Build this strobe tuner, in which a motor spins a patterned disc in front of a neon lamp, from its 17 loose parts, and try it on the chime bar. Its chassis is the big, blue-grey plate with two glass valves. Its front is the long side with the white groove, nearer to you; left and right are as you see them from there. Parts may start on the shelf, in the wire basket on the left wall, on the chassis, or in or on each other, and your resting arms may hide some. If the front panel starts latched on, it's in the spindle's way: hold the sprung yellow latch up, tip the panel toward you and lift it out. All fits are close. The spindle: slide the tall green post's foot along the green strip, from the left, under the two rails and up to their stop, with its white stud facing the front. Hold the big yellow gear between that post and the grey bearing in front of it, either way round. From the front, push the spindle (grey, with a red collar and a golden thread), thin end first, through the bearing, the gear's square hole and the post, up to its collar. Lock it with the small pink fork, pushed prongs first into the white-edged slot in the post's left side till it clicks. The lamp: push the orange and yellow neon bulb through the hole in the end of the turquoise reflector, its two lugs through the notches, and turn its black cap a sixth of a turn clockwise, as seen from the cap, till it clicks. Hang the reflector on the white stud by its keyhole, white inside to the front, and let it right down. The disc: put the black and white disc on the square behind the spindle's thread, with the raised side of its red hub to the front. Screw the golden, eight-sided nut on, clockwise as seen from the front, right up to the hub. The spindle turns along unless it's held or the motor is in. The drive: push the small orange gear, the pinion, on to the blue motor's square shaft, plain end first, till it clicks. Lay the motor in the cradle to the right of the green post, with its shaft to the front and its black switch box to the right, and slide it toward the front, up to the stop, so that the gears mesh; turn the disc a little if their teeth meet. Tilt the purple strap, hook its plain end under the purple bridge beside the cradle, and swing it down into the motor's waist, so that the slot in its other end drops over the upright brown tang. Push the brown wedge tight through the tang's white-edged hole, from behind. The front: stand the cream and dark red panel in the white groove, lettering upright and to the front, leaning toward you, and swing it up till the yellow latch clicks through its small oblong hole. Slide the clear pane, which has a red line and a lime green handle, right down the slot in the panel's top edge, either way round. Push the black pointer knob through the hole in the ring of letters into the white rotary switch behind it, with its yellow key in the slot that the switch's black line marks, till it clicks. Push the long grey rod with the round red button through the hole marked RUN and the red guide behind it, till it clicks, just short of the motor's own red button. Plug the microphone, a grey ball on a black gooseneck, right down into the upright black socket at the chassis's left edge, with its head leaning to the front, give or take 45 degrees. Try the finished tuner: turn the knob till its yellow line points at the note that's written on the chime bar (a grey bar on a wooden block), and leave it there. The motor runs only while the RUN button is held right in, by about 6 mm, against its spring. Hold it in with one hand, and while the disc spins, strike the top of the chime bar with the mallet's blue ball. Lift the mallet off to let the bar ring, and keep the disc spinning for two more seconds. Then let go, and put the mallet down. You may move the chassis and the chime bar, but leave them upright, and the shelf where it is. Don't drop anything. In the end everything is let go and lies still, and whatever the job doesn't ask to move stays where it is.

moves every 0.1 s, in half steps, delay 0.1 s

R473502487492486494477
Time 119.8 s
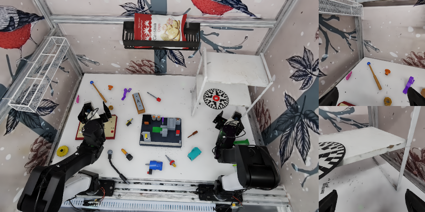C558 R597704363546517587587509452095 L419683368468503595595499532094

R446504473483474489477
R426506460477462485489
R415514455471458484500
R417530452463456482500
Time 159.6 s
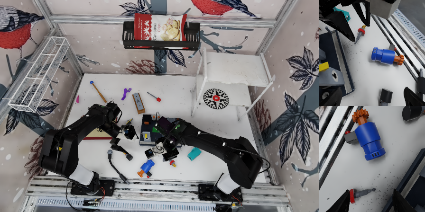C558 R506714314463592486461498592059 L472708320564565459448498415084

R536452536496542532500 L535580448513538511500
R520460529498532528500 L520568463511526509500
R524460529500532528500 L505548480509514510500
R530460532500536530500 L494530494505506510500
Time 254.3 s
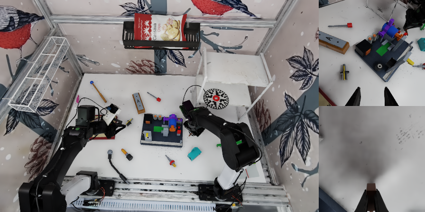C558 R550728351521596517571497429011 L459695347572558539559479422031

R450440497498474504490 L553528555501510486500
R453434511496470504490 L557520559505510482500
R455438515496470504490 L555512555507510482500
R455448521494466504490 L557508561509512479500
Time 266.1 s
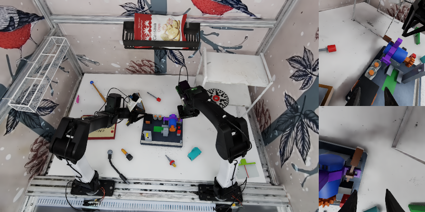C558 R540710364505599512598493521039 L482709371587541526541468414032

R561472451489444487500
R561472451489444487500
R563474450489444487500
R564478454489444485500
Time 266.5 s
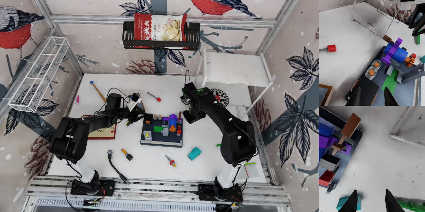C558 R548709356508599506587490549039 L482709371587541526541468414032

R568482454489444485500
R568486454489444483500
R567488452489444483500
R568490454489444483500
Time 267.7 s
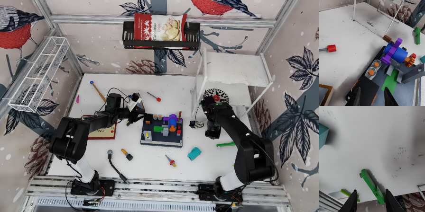C558 R574714337525597499525494597039 L482709371587541526541468414032

R563508473491450484500
R555506479493458486500
R545504487495466488500
R538506490497474490500
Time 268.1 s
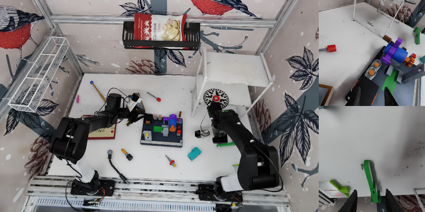C558 R581717333530595501504498600039 L482709371587541526541468414032

R534506492497480490500
R530504490498484492500
R528500490500486492500
R528500490500488492500
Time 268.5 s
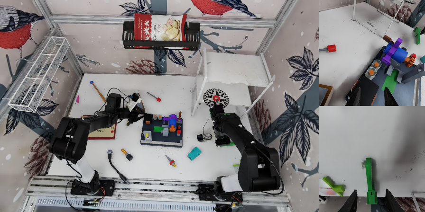C558 R584720332531595502496499600039 L482709371587541526541468414032

R527500488500490492500
R526500491500492492500
R522496491500494494500
R518492493500496494500
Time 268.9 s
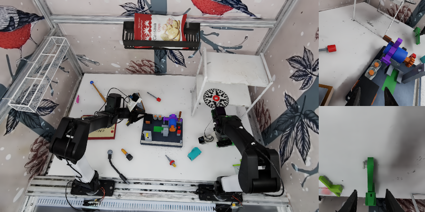C558 R586722332532595503492500600039 L482709371587541526541468414032

R516490493500498494500
R516490491
R515490489
R515490489
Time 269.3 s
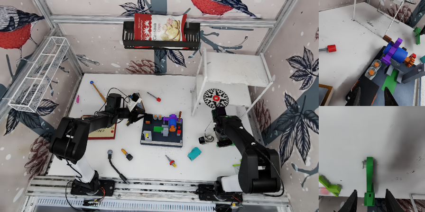C558 R586721332532595504491499600039 L482709371587541526541468414032

R511492489
R507494490
R504498492
R502500492
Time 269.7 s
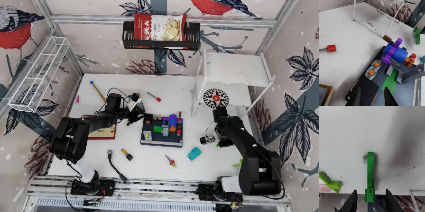C558 R588720332534594504491499600039 L482709371587541526541468414032

R502500496
hold
hold
hold
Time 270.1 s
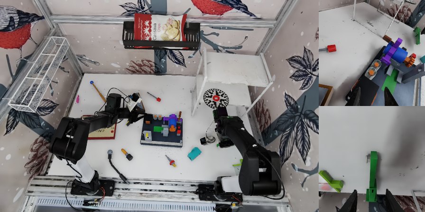C558 R588720331535594503491500600039 L482709371587541526541468414032

hold
R506522504502504500500
R516544505502510500500
R518550507502508500500
R515544513504506500500
R509536520506502500500
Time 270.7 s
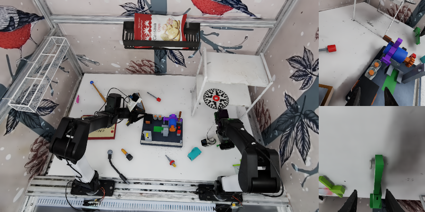C558 R590726329535594500495501600039 L482709371587541526541468414032

R509532520
R509532516
R507528514
R505522512
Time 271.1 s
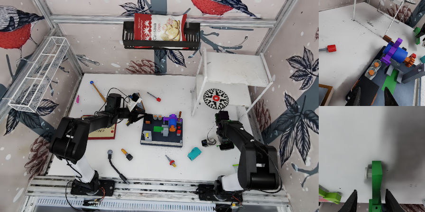C558 R592729330535594502496500600039 L482709371587541526541468414032

R503516512
R503512510502498500481
R500510508500498500481
R500510504500500500491
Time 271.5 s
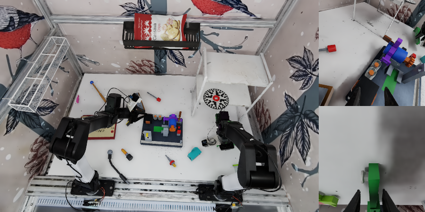C558 R592730331535594503495499600026 L482709371587541526541468414032

R500510504
R500510504
R500508504
R500504502
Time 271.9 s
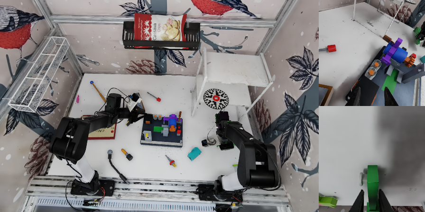C558 R592731332535594503495499600021 L482709371587541526541468414032

hold
R500502500500500500479
R500502500500500500479
R500500500500500500491
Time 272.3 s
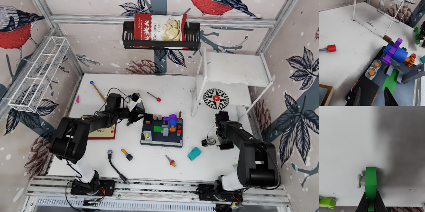C558 R592732332535594503495499600010 L482709371587541526541468414032

R500500498500500500491
R500500500500500500491
R500478498
R500456498
R500458498
R500460506
R500472506
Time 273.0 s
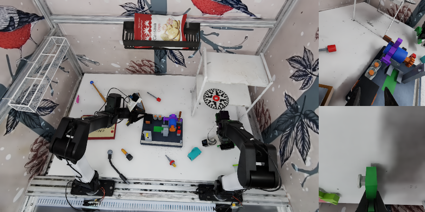C558 R592729331535594502495500600010 L482709371587541526541468414032

R500480506
R500480508
R501480510
R501482510
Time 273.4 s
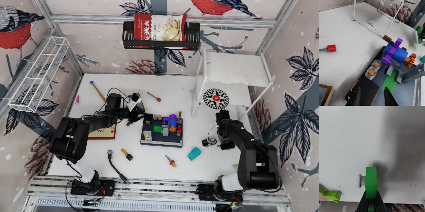C558 R592728331535594501495501600010 L482709371587541526541468414032

R500488508
R500494502
hold
hold
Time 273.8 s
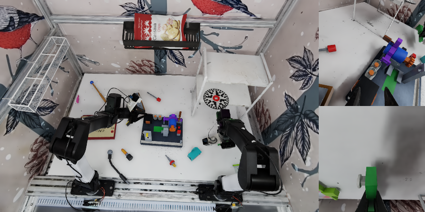C558 R592726332535594503495499600010 L482709371587541526541468414032

hold
hold
R472486506501500510491
R444472507503500518491
R426464510505500526491
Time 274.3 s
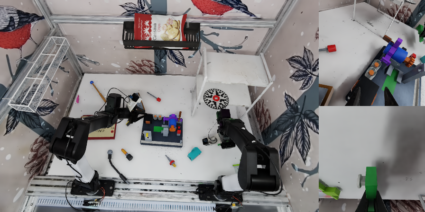C558 R591725332534594503495499600010 L482709371587541526541468414032

R412462509506500532491
R410464503502502536491
R408464503500502538491
R394454508501502546491
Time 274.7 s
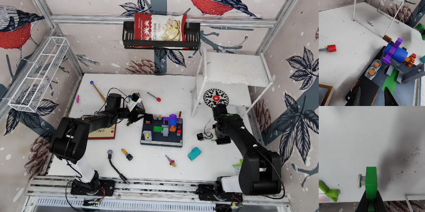C558 R579717336520598508494493600010 L482709371587541526541468414032

R385444512501502552491
R375434517501504558491
R373430517499504560491
R373430515497502562491
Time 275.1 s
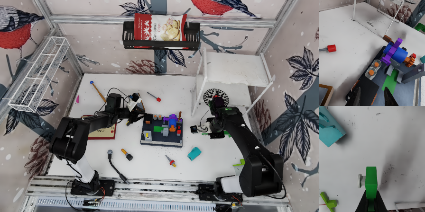C558 R564706340497599514496486599010 L482709371587541526541468414032

R373434515493502562491
R373438517492502565491
R371440519490500565491
R373440521492500567491
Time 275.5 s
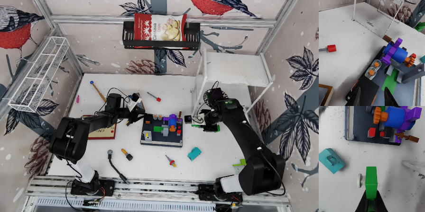C558 R548694344471595515500484599010 L482709371587541526541468414032

R373438523492500567491
R377444525492500567491
R379446529494498564491
R401458525495498554491
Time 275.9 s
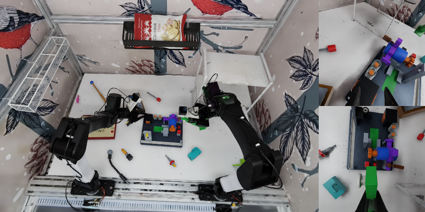C558 R534687347448585513505487599010 L482709371587541526541468414032

R401460527497496556491
R396458532497496560491
R386464534498496566491
R382474533496494568491
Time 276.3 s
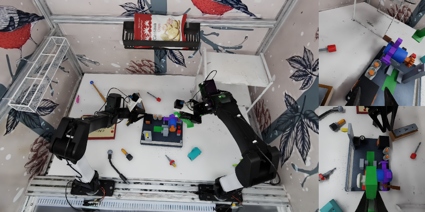C558 R523682351432572514509489599010 L482709371587541526541468414032

R385494528494494570491
R387502528494492570491
R403518521496492566491
R419528517497492558491
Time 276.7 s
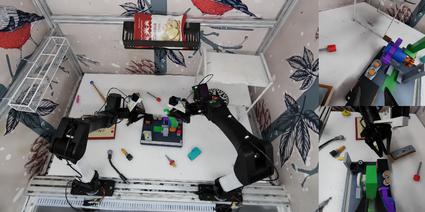C558 R510685354415551513512495599010 L482709371587541526541468414032

R434534510499490550491
R452534507496492536491
R464524504500492528491
R468504500505490526491
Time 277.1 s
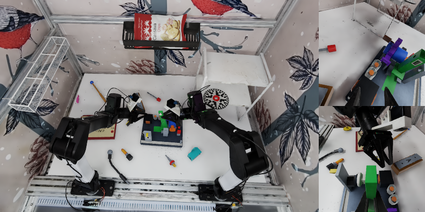C558 R504693356409539512514501599010 L482709371587541526541468414032

R470498494507488526491
R471504490507488522491
R475508487505488518491
R475506487505488518491
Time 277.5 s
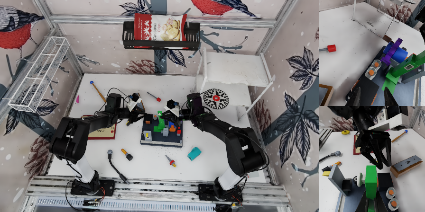C558 R503696358407534514515501599010 L482709371587541526541468414032

R477504485505486516491
R477508483503486516491
R479504483503486514491
R481500481503486514491
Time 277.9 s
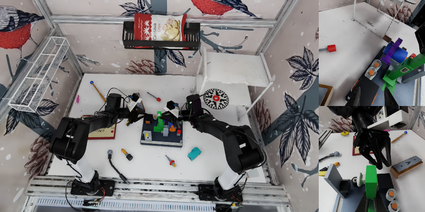C558 R502698358406531514515500599010 L482709371587541526541468414032

R481498481503486512491
R483498479503486510491
R483498479501486510491
R483498479501486510491
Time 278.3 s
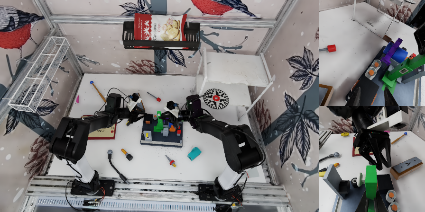C558 R501698358405529513514500599010 L482709371587541526541468414032

R485498483502490508491
R491496490502494506491
R496496496
R498496500
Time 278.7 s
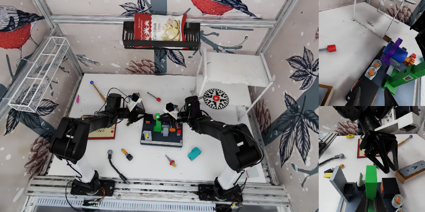C558 R499698356404526509510501600010 L482709371587541526541468414032

R500498502
hold
hold
hold
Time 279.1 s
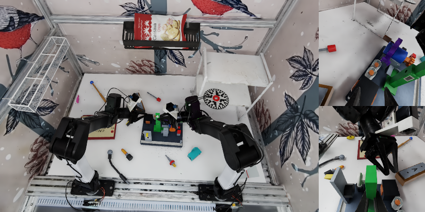C558 R499697356404526509509500600010 L482709371587541526541468414032

R504508502
R508512502500500502491
R508512502
R508512504
R508508504
R508504504
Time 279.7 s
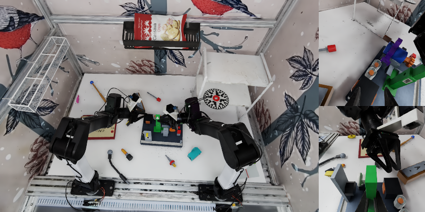C558 R499700355404525508508501600010 L482709371587541526541468414032

R508502506
R508500506
R508500508
R508500508
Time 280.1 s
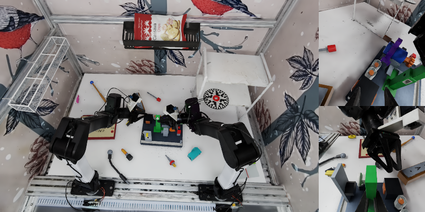C558 R499700355403525508508500600010 L482709371587541526541468414032

R508500508
R506500506
R504500504
hold
hold
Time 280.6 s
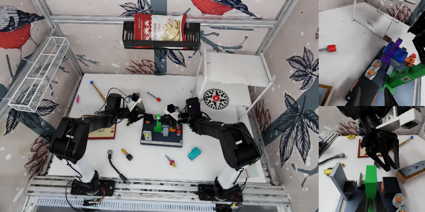C558 R500700355403525508509500600010 L482709371587541526541468414032

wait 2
R502500500500500502491
R506500498
R512502495
R518502493
R526504493500498500491
R532504492
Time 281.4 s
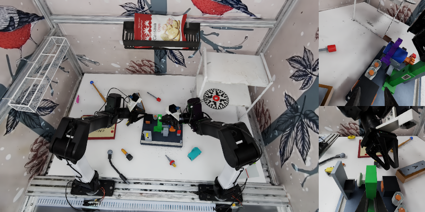C558 R502700355403523508508500600010 L482709371587541526541468414032

R534504490
R532504490
R530504492498502496491
R520504493498504494491
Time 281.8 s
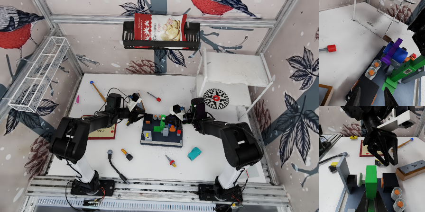C558 R507700355402521506506500600010 L482709371587541526541468414032

R518504493498504494491
R520504495498506494491
R524504495498506494491
R524504497498506494491
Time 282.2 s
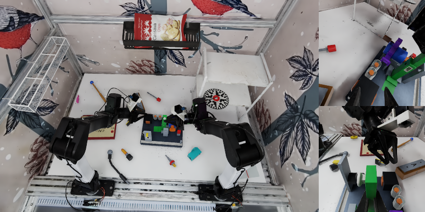C558 R508700355402521506506499600010 L482709371587541526541468414032

R526502499498508494491
R524502501498508494491
R524502501498508494491
R522502501498508494491
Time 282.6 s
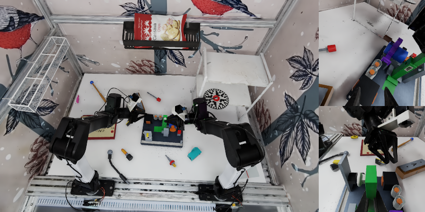C558 R508700354402521505505499600010 L482709371587541526541468414032

R522502501498508494491
R520502501498508494491
R520502501498508494491
R520502501498508494491
R520502501498508494491
R520502501498508494491
R520502501498508494491
R520502501498508494491
R520502501498508494491
R520502501498508494491
R516500503498510494491
R512500505498512494491
R506500506498514494491
R502500506498516494491
R496500506498516494491
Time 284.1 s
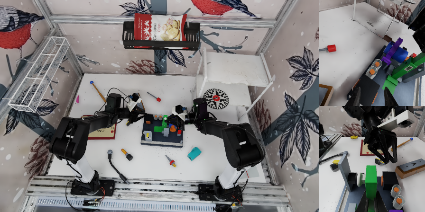C558 R508700354402521507507500600010 L482709371587541526541468414032

R492500506500516494491
R496502504498512492491
R500504500498508492491
R506504500498506492491
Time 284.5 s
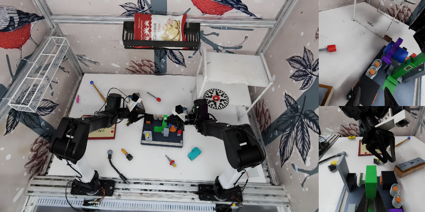C558 R508700355403521509509500600010 L482709371587541526541468414032

R510504499498506492491
R514504499498506494491
R518504497498504494491
R522504495496502494491
